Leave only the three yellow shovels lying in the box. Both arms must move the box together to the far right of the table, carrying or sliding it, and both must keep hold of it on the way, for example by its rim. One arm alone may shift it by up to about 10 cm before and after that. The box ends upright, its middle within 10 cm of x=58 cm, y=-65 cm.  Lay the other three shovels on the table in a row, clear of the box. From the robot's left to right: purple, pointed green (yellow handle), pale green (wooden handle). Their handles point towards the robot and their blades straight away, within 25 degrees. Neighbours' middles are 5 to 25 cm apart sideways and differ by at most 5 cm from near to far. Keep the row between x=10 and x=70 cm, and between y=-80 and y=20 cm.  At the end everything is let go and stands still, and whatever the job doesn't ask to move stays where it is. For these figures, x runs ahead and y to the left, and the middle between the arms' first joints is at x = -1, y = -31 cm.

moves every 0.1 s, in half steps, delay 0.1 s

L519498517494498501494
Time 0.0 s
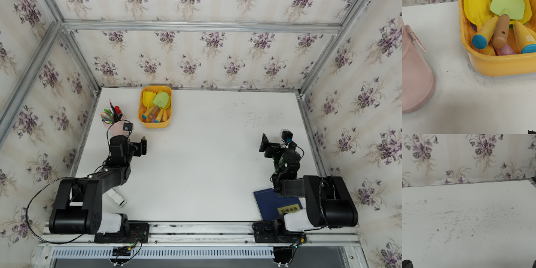C560 R578703364504519598600504495089 L424713365498550587599509497089

L537498533486496502494
L568492565476492503488
L581488585470486504491
L588494592462482506485
L585508585453476507489
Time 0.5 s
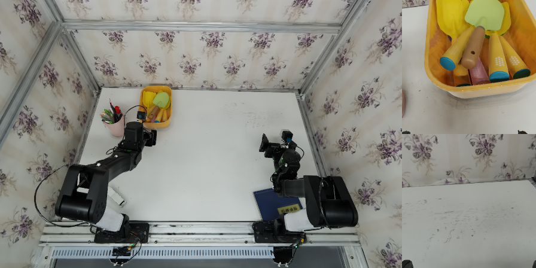C560 R578703364504519598600504495089 L438710377500557582599510493073

L580518575447474508484
L579522569445474510489
L566536561445476512487
L555550555447478512492
L517572534457480512495
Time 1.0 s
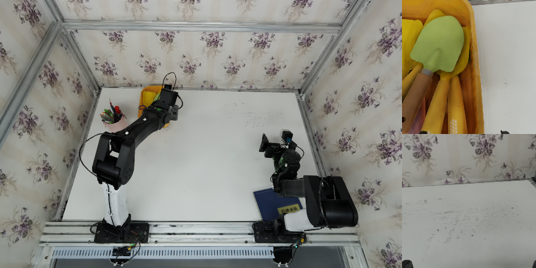C560 R578703364504519598600504495089 L461708401493574567599510499049

L488586518466484513500
L468588505475488512500
L466574517485490508500
L468542517495492505500
L476516516499494504500
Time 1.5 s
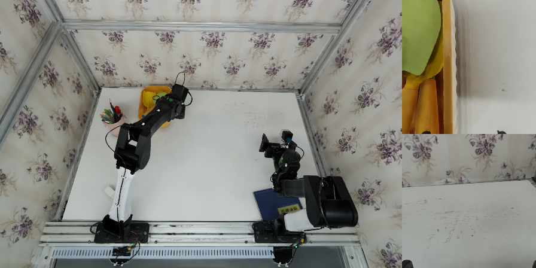C560 R578703364504519598600504495089 L463723406487584553599515501046

L483498511503494504460
L489496510502496502460
L489496510502496502480
L491498507
L491498507
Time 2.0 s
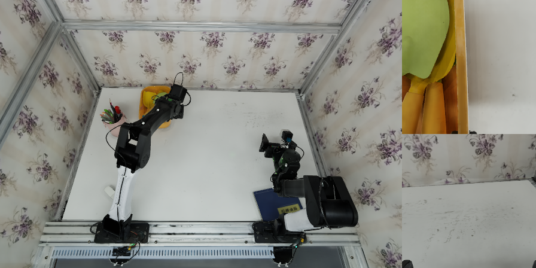C560 R578703364504519598600504495089 L462724407486584552599515503006

L493498507
L493498507500498502506
L493498505
L492498503
L492498501
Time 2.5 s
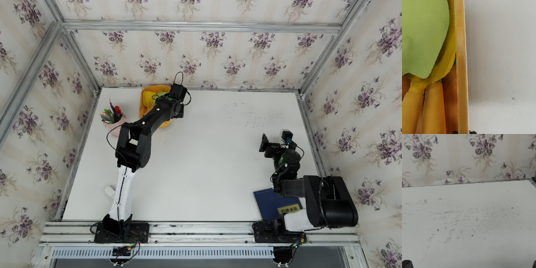C560 R578703364504519598600504495089 L462724408486584552599515503006

L494498501
L494498501
L494498501
L494498501
L494498501
L494498501
L496498501
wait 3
L515498492
L530498485
L549498477
L564498470
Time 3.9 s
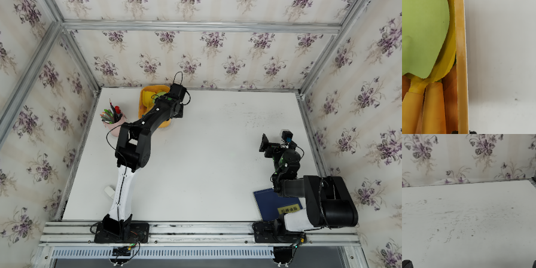C560 R578703364504519598600504495089 L461724408485584552599515504006

L572498467
L578498468
L564498479
L545498487
L529496494503502495522
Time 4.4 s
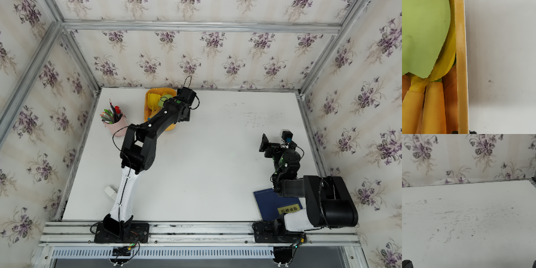C560 R578703364504519598600504495089 L469724403482584551598518504006

L525496494503502495522
L527500494501502494514
L531502491499504492500
L527502492499504492500
L523502493499502492500
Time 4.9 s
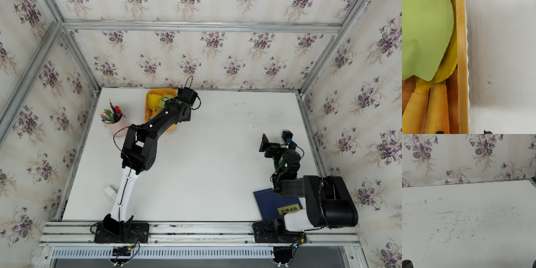C560 R578703364504519598600504495089 L470723404481583553598520505028

L520484483499502492500
L514464472499500494500
L496432456493508493500
L477400441489514492500
L439386442480528487507
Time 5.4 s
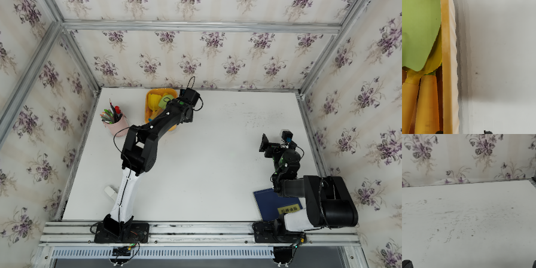C560 R578703364504519598600504495089 L473720400484584552599516503028

L406390449472540486507
L378418457466544487507
L376442456460548490500
L416458454464548489500
L451458453470546488500
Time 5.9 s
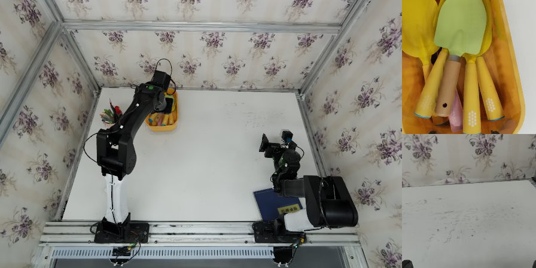C560 R578703364504519598600504495089 L453700396500591542599506486037

L481480456478536491500
L499498464483526494500
L508512471486518498500
L503508477490510497500
L500506484492508499500
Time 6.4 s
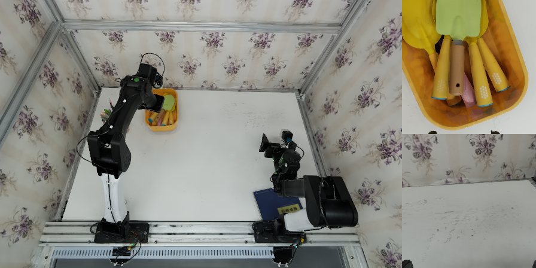C560 R578703364504519598600504495089 L449696392509594534596501471037

L500504488494506499500
L499504490496504499500
L497502496
hold
L496500499
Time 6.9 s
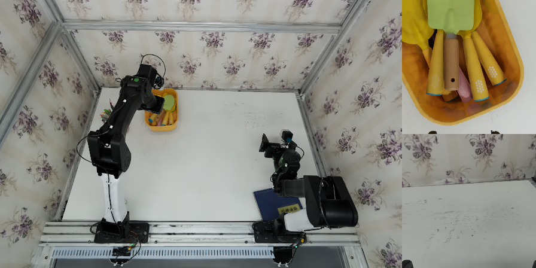C560 R578703364504519598600504495089 L449696391511594531595500468037

L496500501
hold
hold
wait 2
L491522505
L481542509
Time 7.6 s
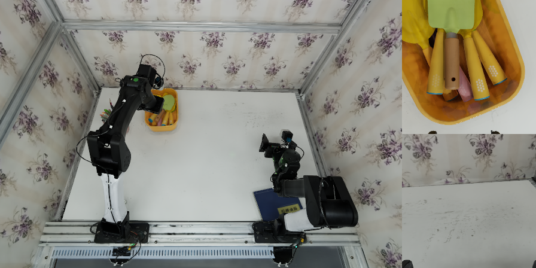C560 R578703364504519598600504495089 L449696390511594531595500468037

L472576516500502500490
L470592527502504500490
L483584535506504499493
L498578541508504499500
L511574537506504499500
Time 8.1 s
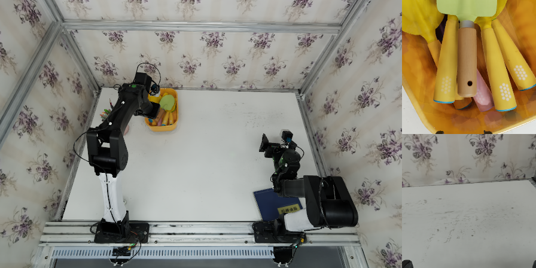C560 R578703364504519598600504495089 L443709392510595529595499469027

L517570530504506499500
L515552520
L514534512
L513522506
L513518504
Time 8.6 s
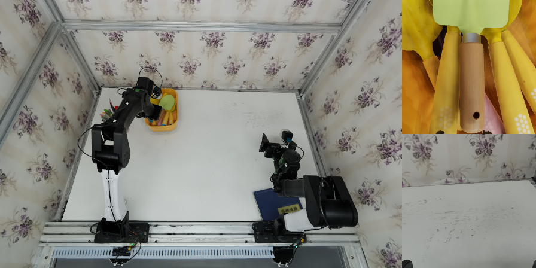C560 R578703364504519598600504495089 L443717396510594531595500468027

L512520500
L512520500
L510520499
L506518497
L504510497
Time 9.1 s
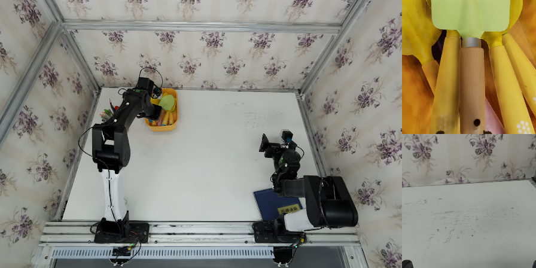C560 R578703364504519598600504495089 L443719397511594531595500468027

hold
L504496501
L502498500
hold
hold
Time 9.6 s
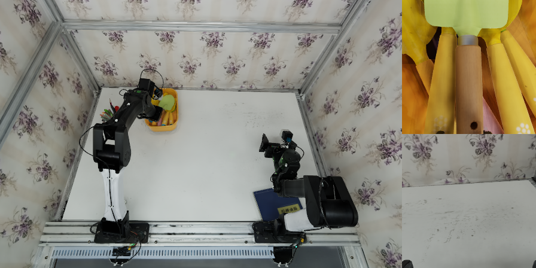C560 R578703364504519598600504495089 L444720397511595531594500467027

hold
L506500499
L514502496
L512510500
L510518503
L507516505
L507518503
L508514499
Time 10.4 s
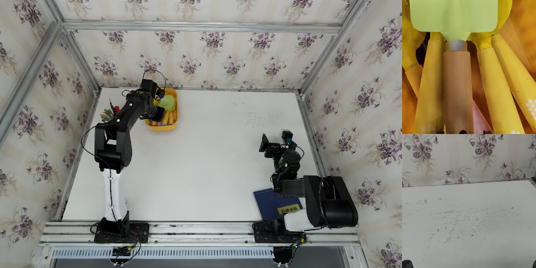C560 R578703364504519598600504495089 L446721397512594531594500465027

L510512497
L508510497498494500508
L504508497498494500508
L494508501498494500496
L484510502498492500493
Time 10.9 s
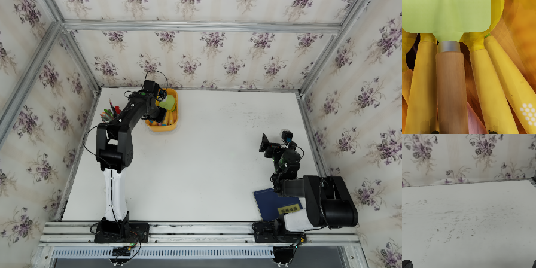C560 R578703364504519598600504495089 L448722397512594531594500465032

L489520506498494500500
L497530507
L499536508
L499538508
L497524507
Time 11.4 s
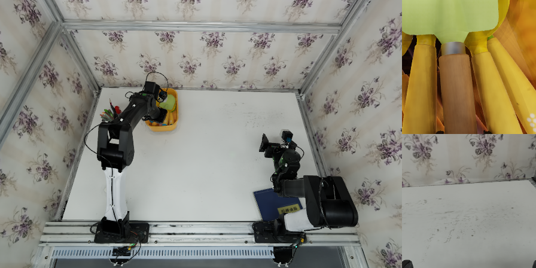C560 R578703364504519598600504495089 L448726398512594531594500465027

L497512505
L496506503500496500473
L496506501498496500473
L496506501498496500478
L496506501498496500478
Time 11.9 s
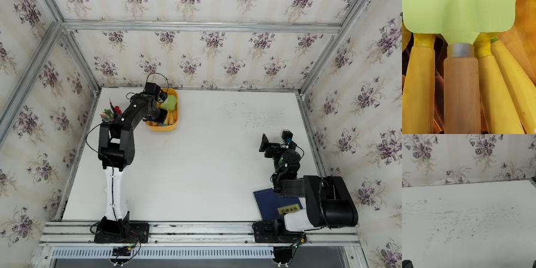C560 R578703364504519598600504495089 L448727398512594531594500465023

L498506500498496500478
L493482491
L487458484
L483422470
L480386459
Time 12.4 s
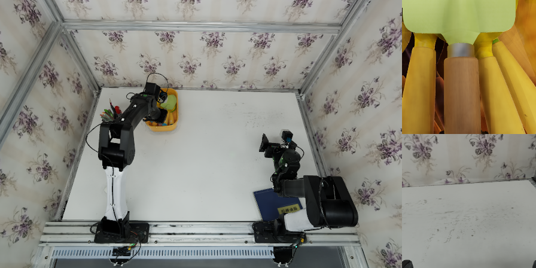C560 R578703364504519598600504495089 L448727398512594531594499466023

L479362457
L479350467506498501490
L484374486512498500490
L485406494512498500490
L487436496510498499490
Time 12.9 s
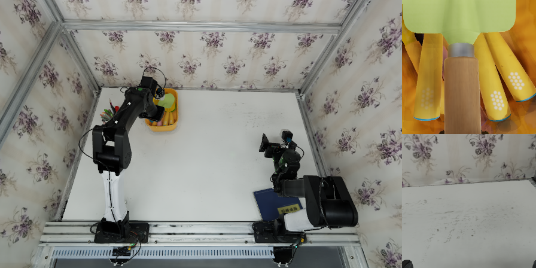C560 R578703364504519598600504495089 L447714392511596526594498466023

L488446500510498499490
L488446504512498498490
L489446506512498500490
L491448505512498500490
L495460507510500499490
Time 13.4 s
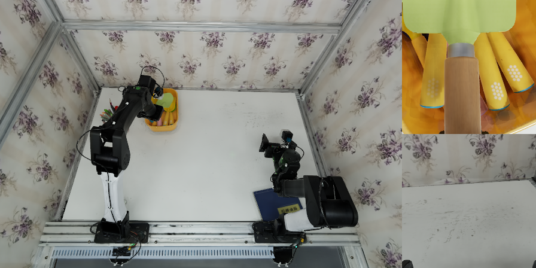C560 R578703364504519598600504495089 L446711391511596527594498467023

L499476506506500499490
L499494504
L500504502
L500506500
L500506500
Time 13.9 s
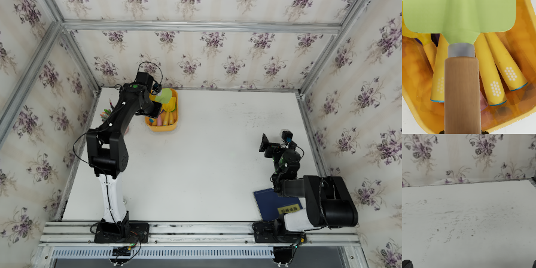C560 R578703364504519598600504495089 L445706391511594531595499468023

L500506502
L500506502
L500504502
L500506502
L500506500
L500508500
L500508500
L500506500
L500506500
L500506500
L500506500
L500506500
L521506475498498500490
L541506449498496500490
L569504409496490501490
L592484385500488500490
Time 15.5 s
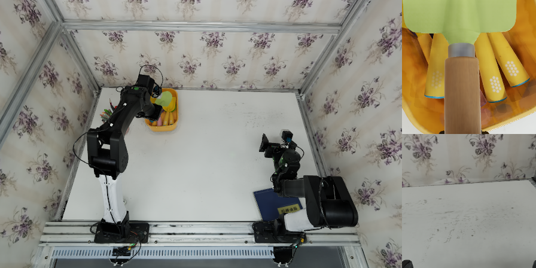C560 R578703364504519598600504495089 L447710387510596527595499469023

L606462381508484499490
L602458386510478499490
L592468385508474499490
L586482382504470499490
L583490377502470500490
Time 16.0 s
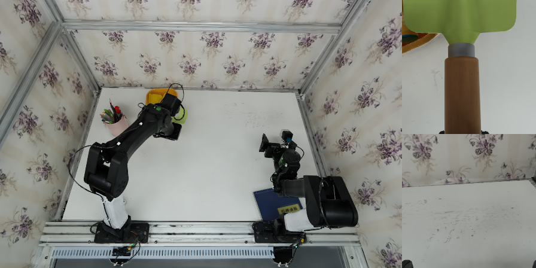C560 R578703364504519598600504495089 L469707362508596525596499473023

L581490375502468500490
L576488372500468502490
L572488370498466502490
L568494369499466504490
L564496369499466504490
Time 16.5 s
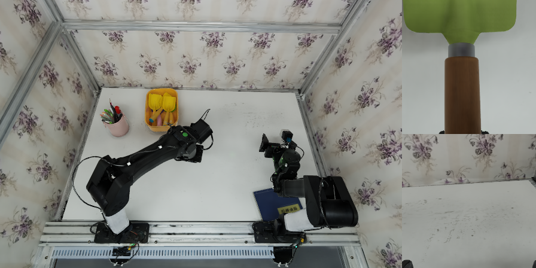C560 R578703364504519598600504495089 L490707337506597524598498482023

L554520385499466504490
L548544400501468504490
L524584440501474506490
L502616471503478508490
L485616494503484508490
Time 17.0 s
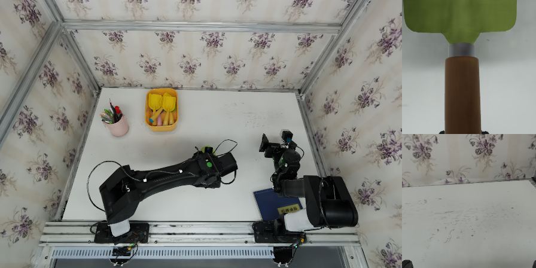C560 R578703364504519598600504495089 L504714315503598522600498493023

L488598504507490505490
L499566506508494499490
L499550506510496499490
L494534503508496501490
L488522502507498505490
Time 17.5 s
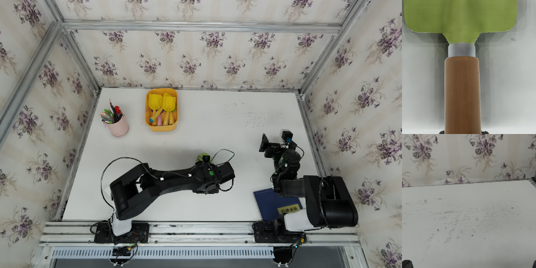C560 R578703364504519598600504495089 L504730315502598522600498498023

L483516496503498506490
L479514495503498508490
L477514493501498510490
L476514491501498510490
L478512491501500510490
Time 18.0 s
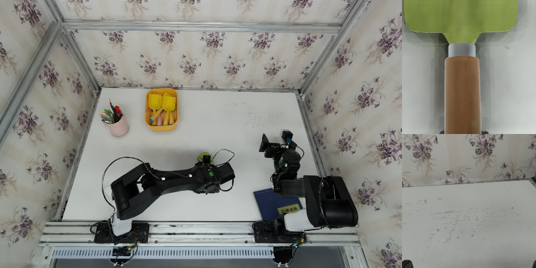C560 R578703364504519598600504495089 L505731316504597524600496499023

L481510493499500508490
L487506492499500506490
L491504491
L493504493
L493502493
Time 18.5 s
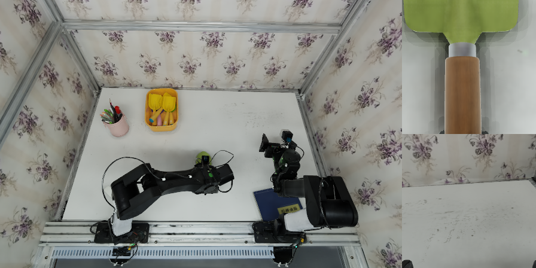C560 R578703364504519598600504495089 L503732317501596526600499499022

L495502493
L497502494
L497502494
L497502494
L497502494
L497502494
L497502494
L497502496
L497502496
hold
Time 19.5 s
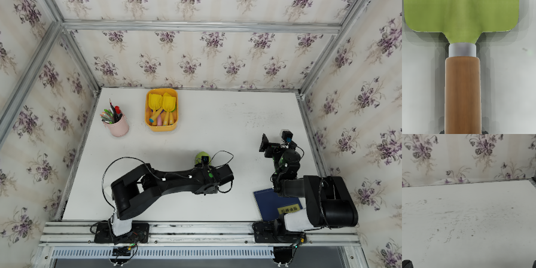C560 R578703364504519598600504495089 L502732316500597526600500499022

hold
L500500498498500500514
L500502498498500500511
L502500500498500498510
L510496511505500495500
L514494514507500493500
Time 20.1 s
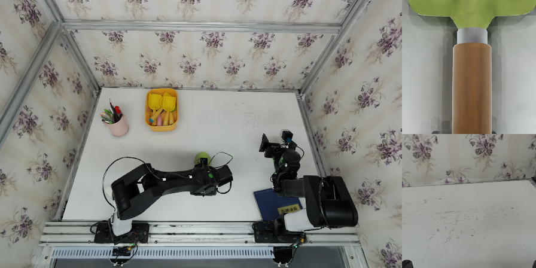C560 R578703364504519598600504495089 L500733314497598521600503499033

L516492514507500493500
L513468518507498495500
L507442519506498497500
L506396527506498497500
L503356534507500495500
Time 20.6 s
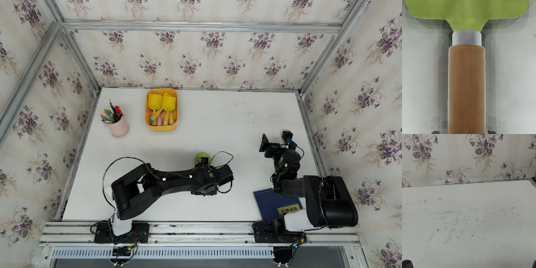C560 R578703364504519598600504495089 L501731314498598522600502499033

L479340562509498495500
L452344586508496499500
L423388610507496505500
L411424622507496509500
L405452627507500509500
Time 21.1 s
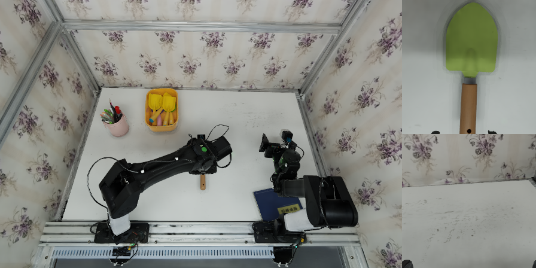C560 R578703364504519598600504495089 L498708330501597526600497506033

L412458632509502507500
L421462639513502504500
L426470642511502504500
L426472640511502504505
L426470642510502503505
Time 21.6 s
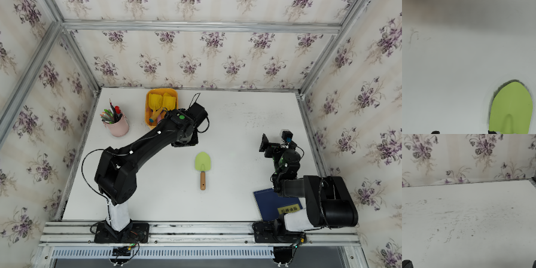C560 R578703364504519598600504495089 L480702357496596529599500513034

L426468640510502503500
L427468638510504503500
L438474616508504503500
L447478595506504501500
L469484553502506502500
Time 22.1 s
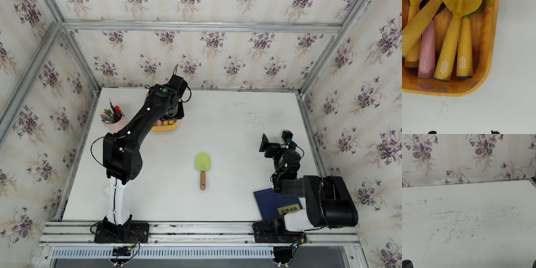C560 R578703364504519598600504495089 L465698385494593535598500518038

L489486524500508500500
L499490504500508500500
L503490504502506500500
L503488508
L503488508
